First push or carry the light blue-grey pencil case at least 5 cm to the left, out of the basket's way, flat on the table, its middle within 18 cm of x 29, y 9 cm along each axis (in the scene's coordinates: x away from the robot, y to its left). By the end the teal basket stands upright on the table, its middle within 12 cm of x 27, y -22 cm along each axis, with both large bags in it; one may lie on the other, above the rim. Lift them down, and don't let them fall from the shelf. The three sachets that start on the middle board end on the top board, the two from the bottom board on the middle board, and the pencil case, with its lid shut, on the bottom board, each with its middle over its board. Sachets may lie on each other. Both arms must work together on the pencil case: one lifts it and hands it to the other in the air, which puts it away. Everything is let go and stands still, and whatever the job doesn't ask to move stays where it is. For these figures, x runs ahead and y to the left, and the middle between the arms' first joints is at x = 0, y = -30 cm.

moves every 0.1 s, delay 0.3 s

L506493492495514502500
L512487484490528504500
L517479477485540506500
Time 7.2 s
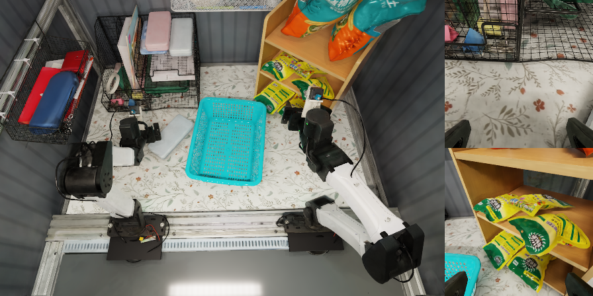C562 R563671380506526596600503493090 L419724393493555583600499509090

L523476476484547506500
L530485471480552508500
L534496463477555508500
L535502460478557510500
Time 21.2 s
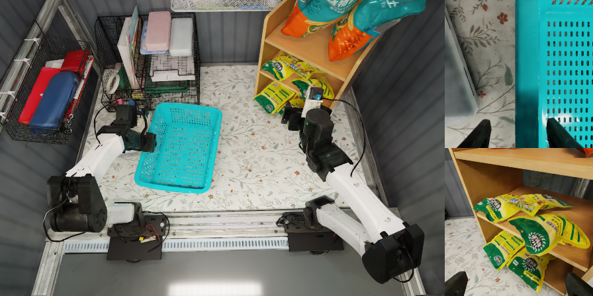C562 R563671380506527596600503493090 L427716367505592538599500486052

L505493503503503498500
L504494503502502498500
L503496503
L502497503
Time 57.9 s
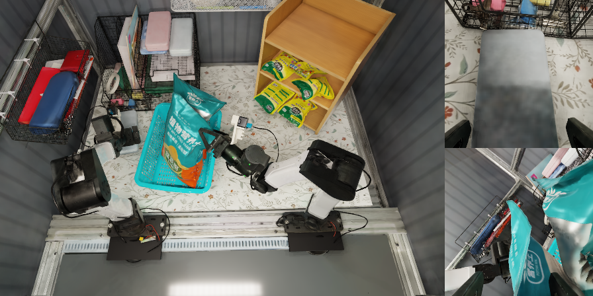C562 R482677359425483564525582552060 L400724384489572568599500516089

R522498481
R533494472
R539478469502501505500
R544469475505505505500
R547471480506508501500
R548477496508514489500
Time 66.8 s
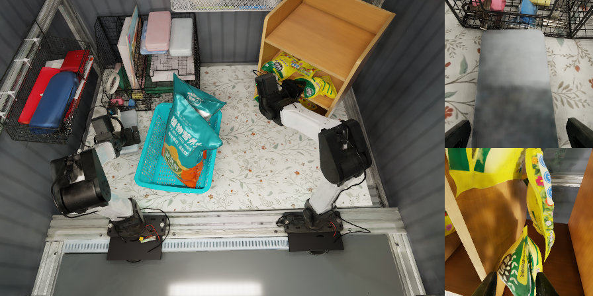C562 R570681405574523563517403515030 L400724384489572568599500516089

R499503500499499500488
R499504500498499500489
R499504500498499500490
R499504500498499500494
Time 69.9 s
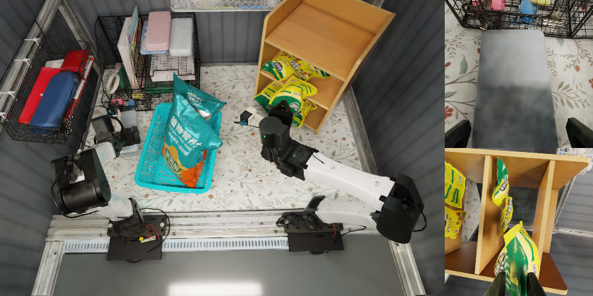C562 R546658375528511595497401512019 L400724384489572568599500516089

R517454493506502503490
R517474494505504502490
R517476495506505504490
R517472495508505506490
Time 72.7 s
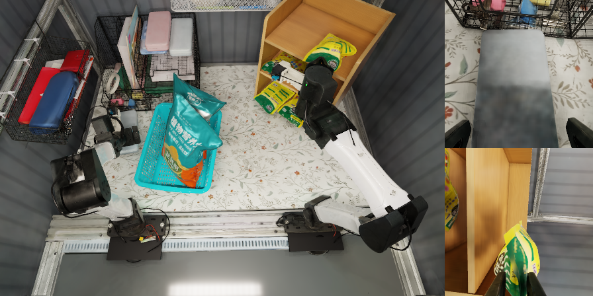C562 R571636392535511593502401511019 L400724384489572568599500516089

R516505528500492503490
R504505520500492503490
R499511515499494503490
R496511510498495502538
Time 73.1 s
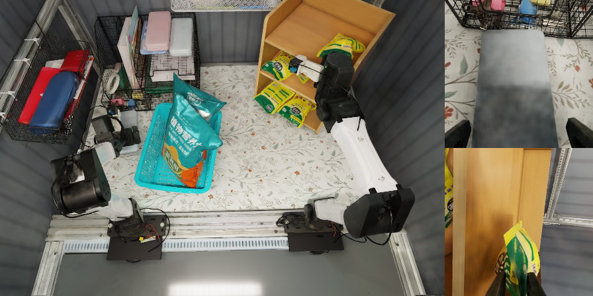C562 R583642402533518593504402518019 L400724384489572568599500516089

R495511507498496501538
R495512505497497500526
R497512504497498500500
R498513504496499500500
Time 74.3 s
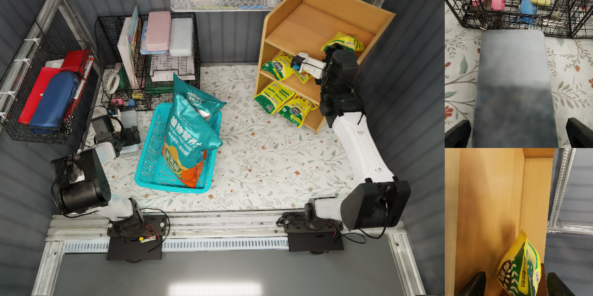C562 R583644406527518595506402518056 L400724384489572568599500516089

R500505500
R501505499
R500505500
R500505499
R500505499
R501505499
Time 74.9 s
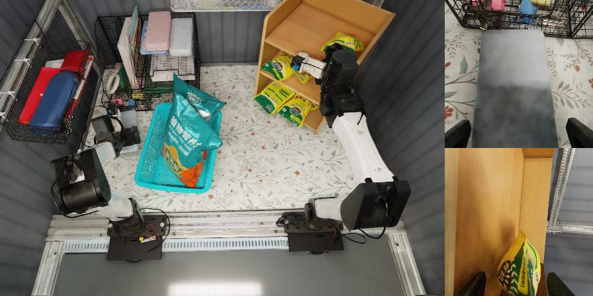C562 R583644406527518595506402517056 L400724384489572568599500516089

R500505499
R500505500
R497505490
R495505481
R493507474
R493508472497500500500
R493510472497501499500
R494512472497501499500
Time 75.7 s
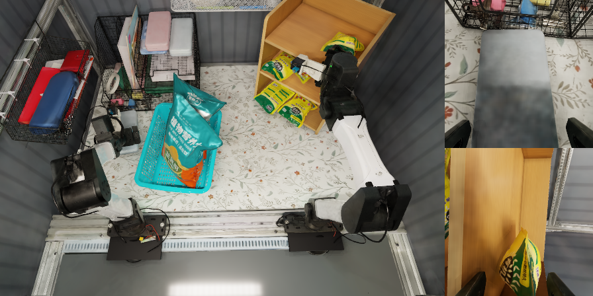C562 R582644403526517595506402516056 L400724384489572568599500516089

R487521475497504500500
R483514480502508501500
R477512500509515504500
R479514519513522506500
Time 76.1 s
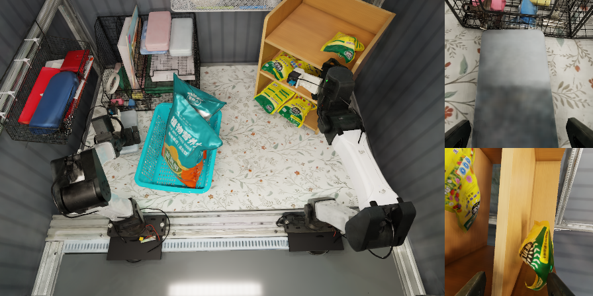C562 R579654394526525593505403524056 L400724384489572568599500516089

R480517535515528507500
R482518539517531509500
R482512538520532510500
R480501539525532512500
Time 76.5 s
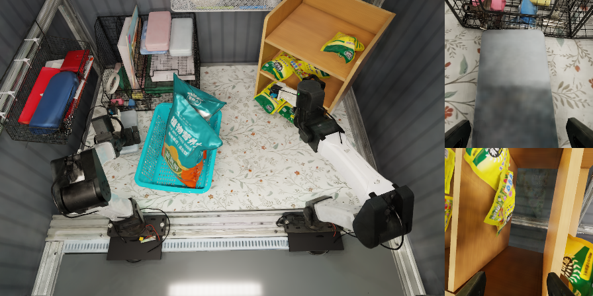C562 R567670397537529588507404529056 L400724384489572568599500516089

R487482528525524511500
R496473514522516510500
R504466503518510508500
R502465504516506507500
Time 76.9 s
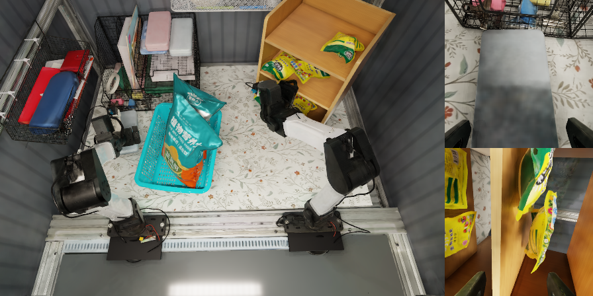C562 R560685408556527579512404524056 L400724384489572568599500516089

R500467505513504506500
R499468506512503505500
R499472505511502505500
R499481502507501503500
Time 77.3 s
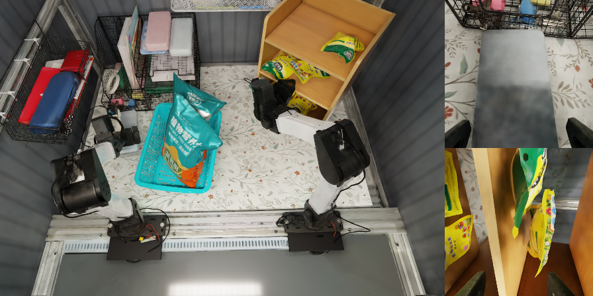C562 R561684409562522575517403515056 L400724384489572568599500516089

R500490500504500502500
R499494500
R499497500
hold
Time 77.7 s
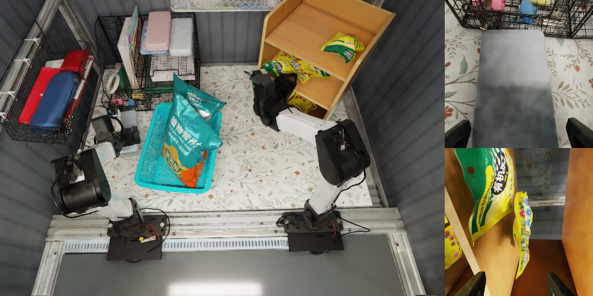C562 R560678410563518575521402505056 L400724384489572568599500516089

hold
hold
hold
R504505502498500498500
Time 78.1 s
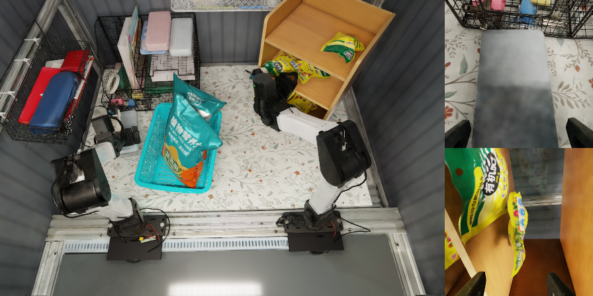C562 R560677410563517576522403504056 L400724384489572568599500516089

R509509504498500497500
R512509508498500498500
R514511511497499498500
R515513513496499498500
R512514513496499497500
R509515514496498497500
R508516515495498497500
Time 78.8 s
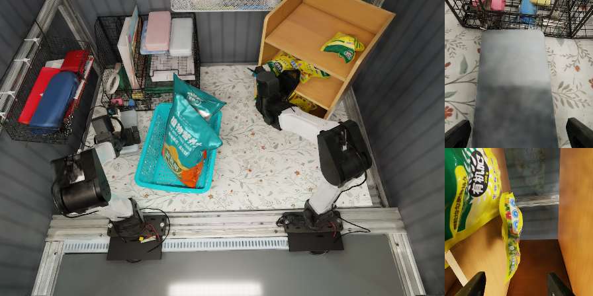C562 R563675412563516576522403502056 L400724384489572568599500516089

R508517516495499498500
R509516516495499498500
R509514516496499498500
R509515516496499498500
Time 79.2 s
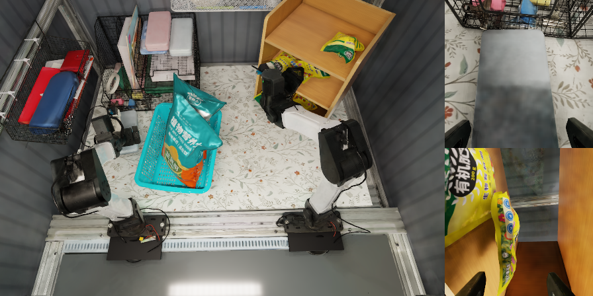C562 R566675415563516576522402502056 L400724384489572568599500516089

R509515516496499498500
R508515517496498498500
R508515516496498498500
R508514515496499498500
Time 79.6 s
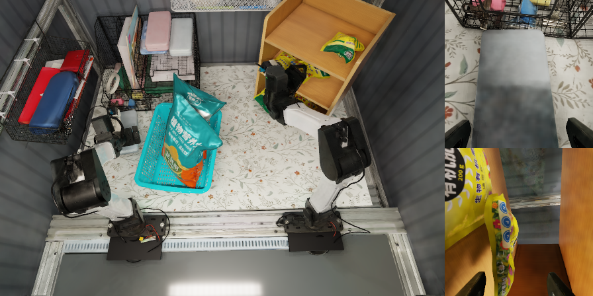C562 R569675418563516576522402502056 L400724384489572568599500516089

R507513515496499498500
R508512515497499498500
R509512515497499499500
R509512516497499499500
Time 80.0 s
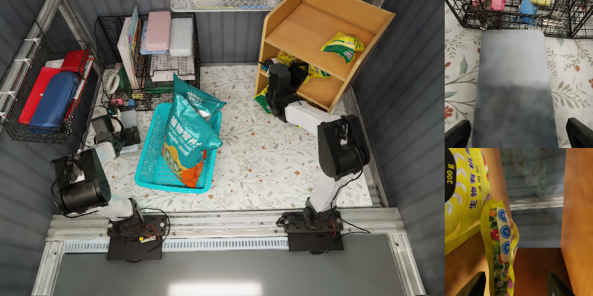C562 R571676421563516576521402503056 L400724384489572568599500516089

R507512513497499499500
R504512510497499499500
R502512508497499499500
R502512507497499499500
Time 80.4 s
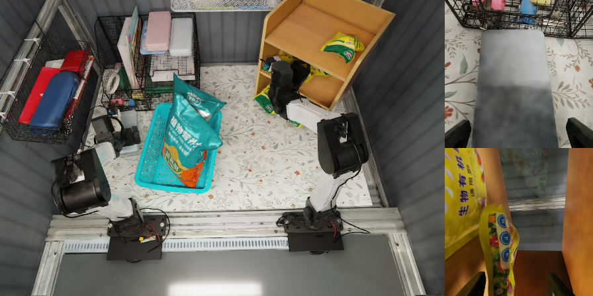C562 R573676423563517576521402504056 L400724384489572568599500516089

R502512507497500499500
R502512507497500498500
R503511505497500498500
R502510503
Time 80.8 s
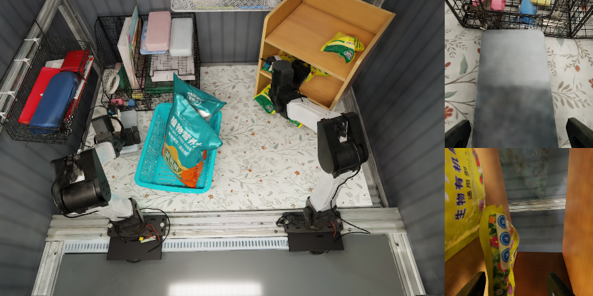C562 R573676424563517576521402504056 L400724384489572568599500516089

R500506501
R500503500
R500502499
R500502499
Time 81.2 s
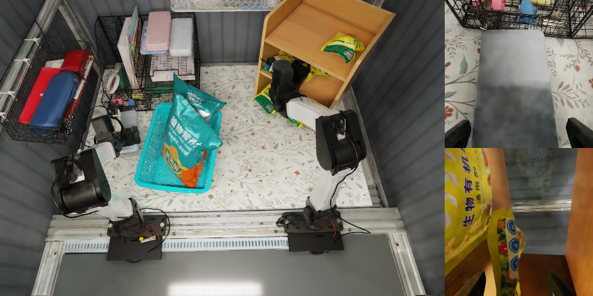C562 R574678425563518576520402506056 L400724384489572568599500516089

R500502499
R500503499
R500503499
R500503499
R500503499
R500502499
R500502499
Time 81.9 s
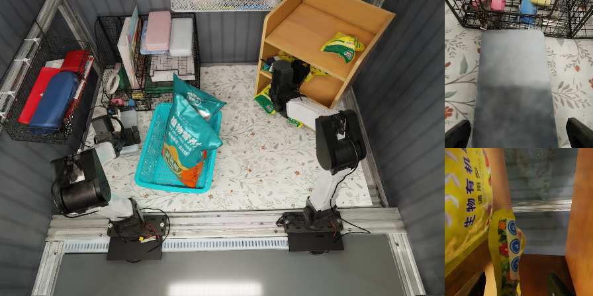C562 R574678425563517576520402506056 L400724384489572568599500516089

R500502500
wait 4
R500500500500500500494
R500500500500500500494
R500500500500500500488
R500500500500500500488
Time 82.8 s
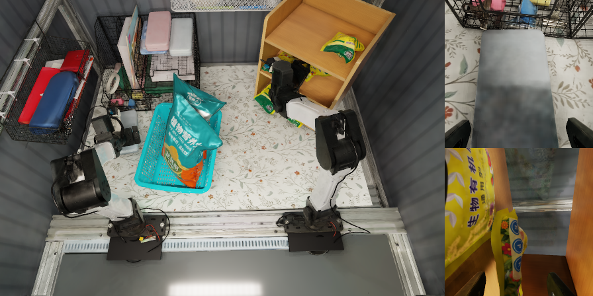C562 R574679425563517576520402506054 L400724384489572568599500516089

R500500500500500500488
R500500500500500500488
R500499500500500500488
R500497499501500501488
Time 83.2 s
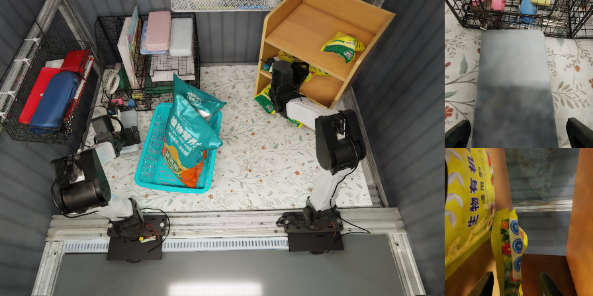C562 R574679425563517576520402506038 L400724384489572568599500516089

R501495499501500501488
R501494499502500501488
R501494499502500501488
R501494499502500501494
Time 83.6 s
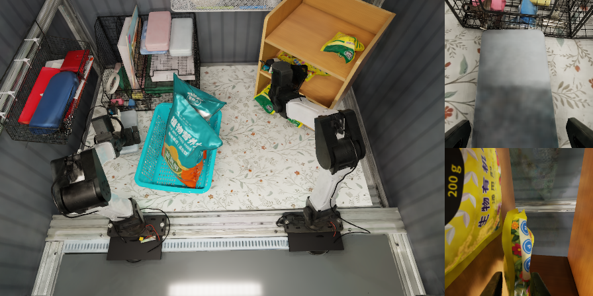C562 R574680425563518576519402508024 L400724384489572568599500516089

R501494499501500501494
R501495499501500501494
R501495499501500501504
R501495499
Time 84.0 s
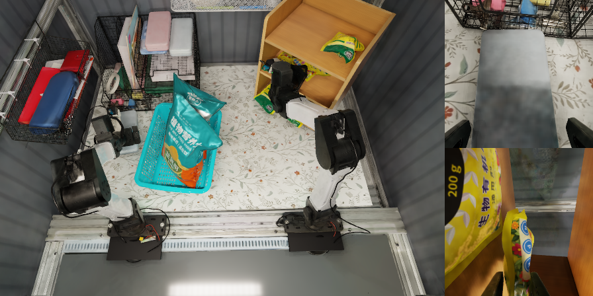C562 R574680425563518576519402508023 L400724384489572568599500516089

R501495499
R500495500
R500495500
R500496500
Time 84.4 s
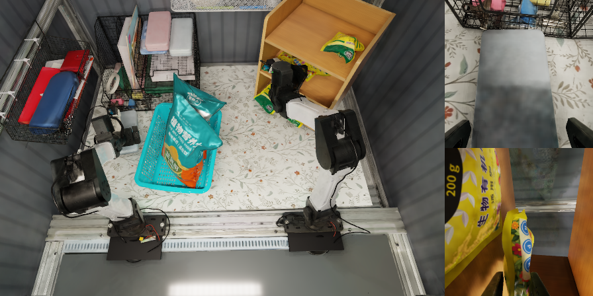C562 R574680425562519576520402508023 L400724384489572568599500516089

R500496500
R500496500
R500496500
R500496500
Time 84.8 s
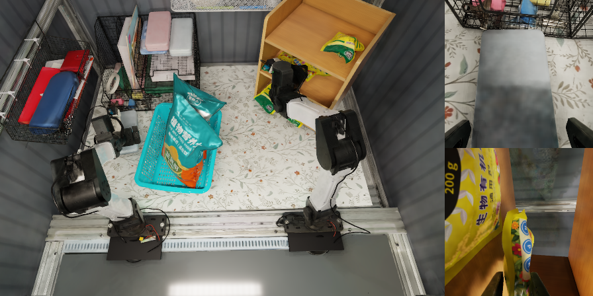C562 R574680425562519576520402508023 L400724384489572568599500516089

R500496500
R500496500
R500496501
R500496500
R493489492503500498490
R486482483505500496490
R476480470505498495490
R465483461504494494490
R457489454501490493490
R454492451500489493490
R453494449499488492490
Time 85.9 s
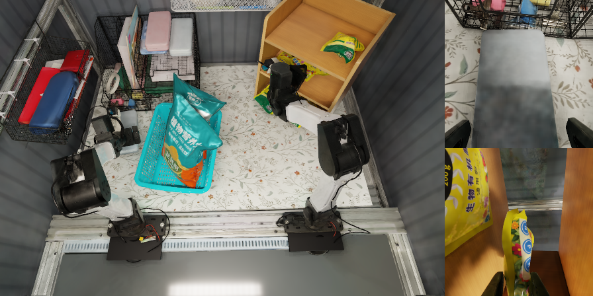C562 R570675420561515578518402505023 L400724384489572568599500516089

R453496448498488492490
R454495449498488492490
R455494450497488491490
R462479463497490491490
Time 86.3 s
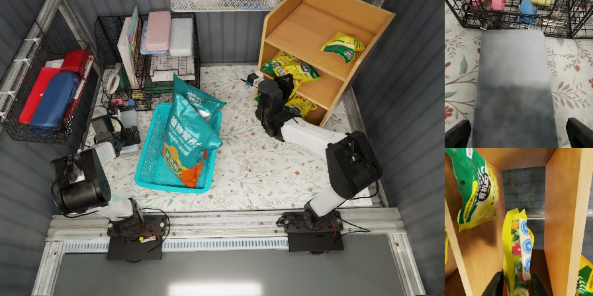C562 R553669404550510586512401505023 L400724384489572568599500516089

R470466475496492490490
R480452492497495490490
R485440503498496492490
R488438507498496492490
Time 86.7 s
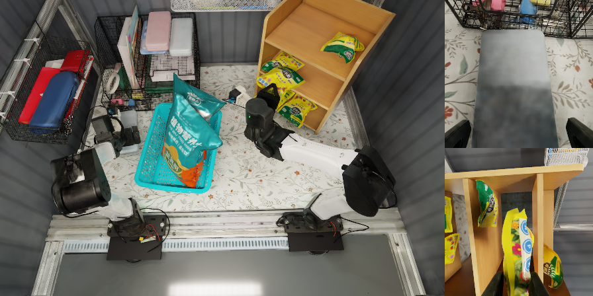C562 R537660388535507594507400505023 L400724384489572568599500516089

R485440509497495491490
R486468508495495490490
R485497508494495490490
R483523509491495488490
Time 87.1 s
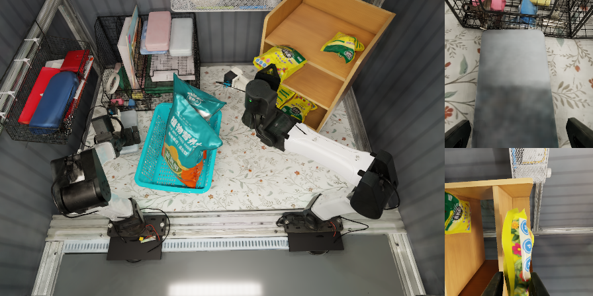C562 R535638389534503594508400500023 L400724384489572568599500516089

R482528510491496488490
R483525509493496490490
R484522509494496492490
R486518507495496494490
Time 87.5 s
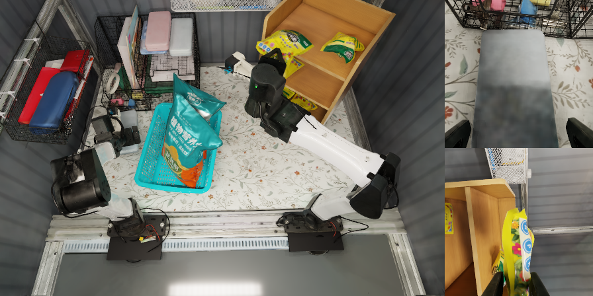C562 R535628388533502594507400500023 L400724384489572568599500516089

R491512504497498496490
R496505501
hold
hold
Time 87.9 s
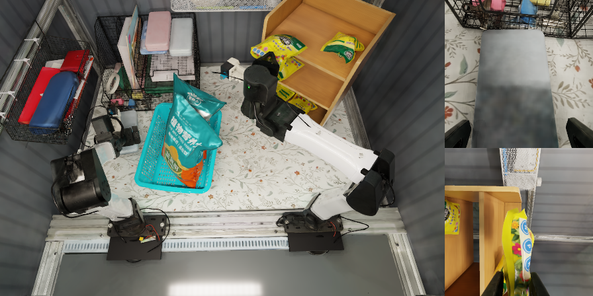C562 R532632391531505595500400505023 L400724384489572568599500516089

R501498499
hold
hold
hold
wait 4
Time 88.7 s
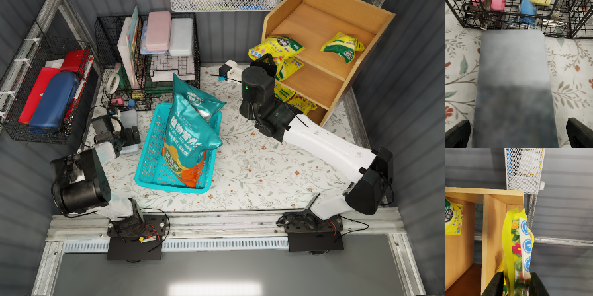C562 R531634391530505595499400506023 L400724384489572568599500516089

hold
hold
R511500513
R522499526500500501490
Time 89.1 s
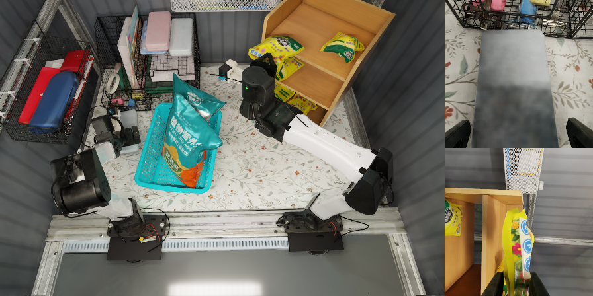C562 R531633391530505595499400506023 L400724384489572568599500516089

R534499543499499501490
R541499554
R533500558497496502490
R523499557496494503490
R514500556495492504490
R513503555495493505490
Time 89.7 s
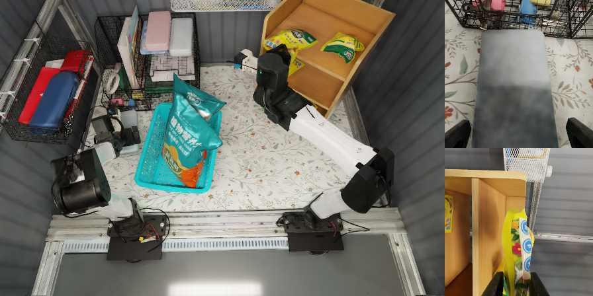C562 R546635406536507593500400508023 L400724384489572568599500516089

R511508547494494505490
R509511538494495505490
R505515523493496505490
R503516514493497506490
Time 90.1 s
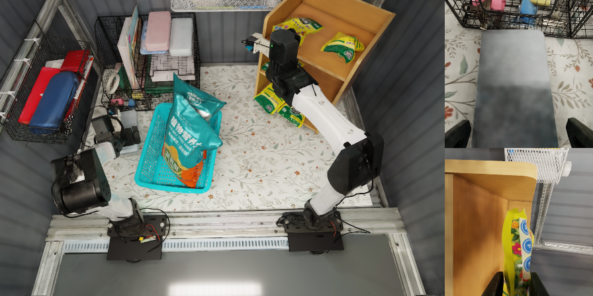C562 R553638423533514593501401514023 L400724384489572568599500516089

R502508507496498506540
R503504504497499504540
R503505504497499503528
R503504504498499502500
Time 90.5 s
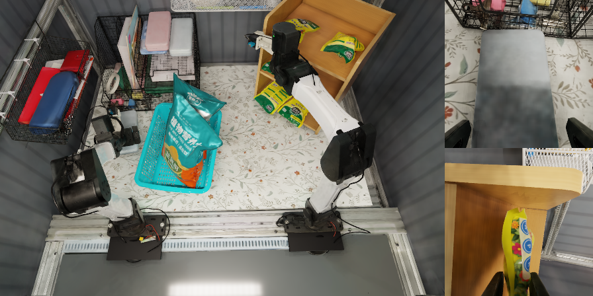C562 R553642428530520593503402520029 L400724384489572568599500516089

R504503504
R504502504
R504502503
R502502502
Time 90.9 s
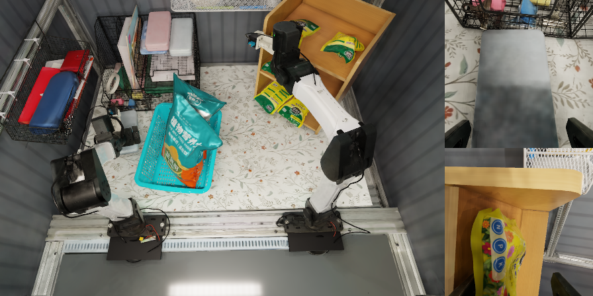C562 R553643429529522593505402521064 L400724384489572568599500516089

hold
hold
hold
hold
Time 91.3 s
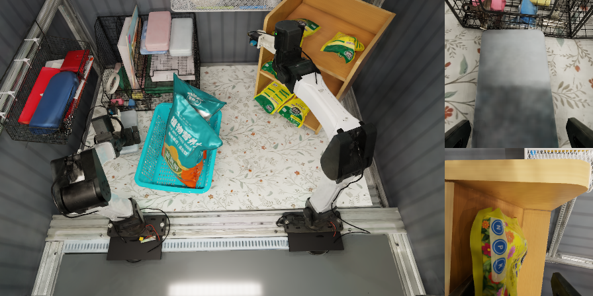C562 R554644429528523593506403522064 L400724384489572568599500516089

hold
R501497503494500502509
R502496505488500504510
R502496504484500505513
R502505499480500505508
R501515494478500504511
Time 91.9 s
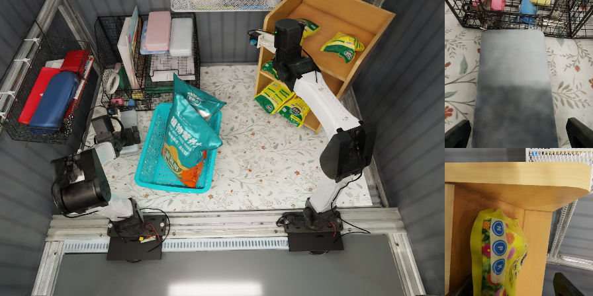C562 R554641431528526592508403525073 L400724384489572568599500516089

R500521491476499503507
R497525481477499502500
R495525472480499501500
R493525464485500499500
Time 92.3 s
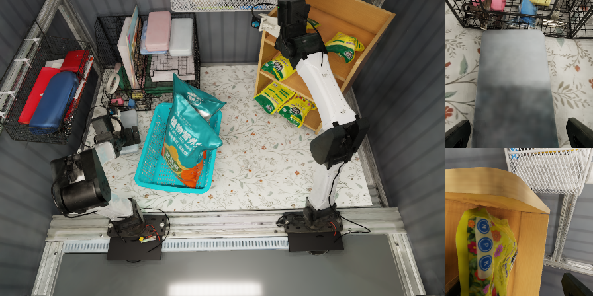C562 R554636434526539589515408536087 L400724384489572568599500516089

R492520462492500498500
R489509459500500498500
R489502456505500497500
R489505461509500496500
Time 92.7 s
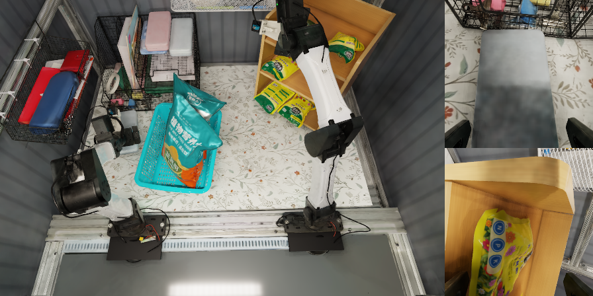C562 R554642429526550582516414548087 L400724384489572568599500516089

R489504467514502496500
R490507472517504495495
R489508476520506495495
R490523489519510495486
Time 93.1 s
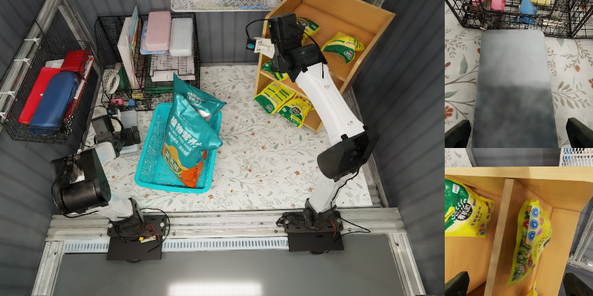C562 R550646416525549584512413547087 L400724384489572568599500516089

R491537501518513495488
R492547510516515495486
R491554513515516495486
R489558513514516495486
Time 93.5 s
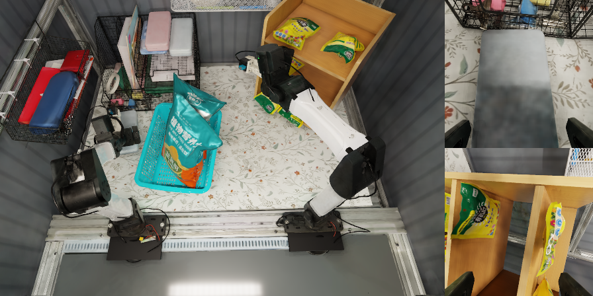C562 R545657410532534589510406532072 L400724384489572568599500516089

R489558510514516496486
R494535504511513497490
R499513498509509499495
R503495493506505500500
